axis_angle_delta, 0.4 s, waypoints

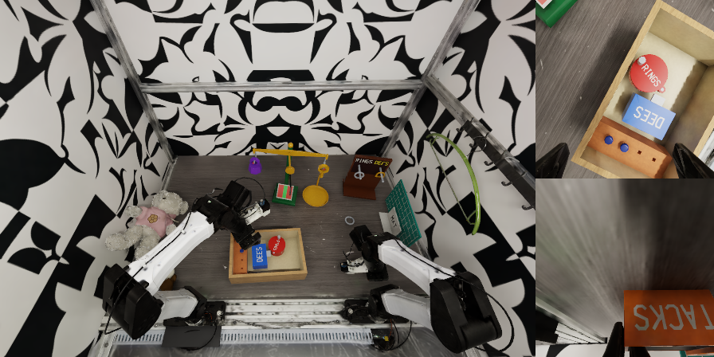R 124 -345 32, -3 -42 -91, 100 -8 0, 2. L 222 118 183, 18 -38 -91, -86 -51 4, 88. Camera -123 63 903, 62 -1 -78, -1 -100 0

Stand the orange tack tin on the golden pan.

right gripper: 0.0
left position: 2.7 0.6 1.9; rotation: 0.02 -0.36 0.93 7.7; gripper: 8.9
